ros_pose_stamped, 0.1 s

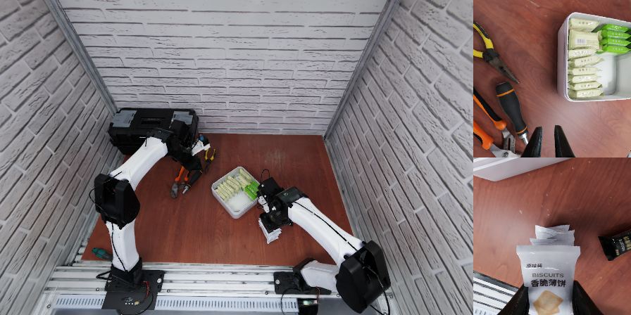R 184 -198 102, 8 5 -100, 44 -90 -1, 40. L 408 104 156, 12 -43 -89, -74 -64 21, 16. Camera -114 -57 900, 61 0 -79, 1 -100 1
right_pose: {position: {x: 0.1841, y: -0.1983, z: 0.1021}, orientation: {x: -0.973, y: -0.228, z: -0.044, w: 0.017}}
right_gripper: {position: 0.0395}
left_pose: {position: {x: 0.4083, y: 0.1036, z: 0.1560}, orientation: {x: 0.895, y: -0.382, z: 0.145, w: 0.180}}
left_gripper: {position: 0.0161}

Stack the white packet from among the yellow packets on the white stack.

right_pose: {position: {x: 0.1866, y: -0.1994, z: 0.1072}, orientation: {x: -0.972, y: -0.228, z: -0.056, w: 0.014}}
right_gripper: {position: 0.0370}
left_pose: {position: {x: 0.4084, y: 0.1034, z: 0.1562}, orientation: {x: 0.895, y: -0.382, z: 0.145, w: 0.181}}
left_gripper: {position: 0.0150}
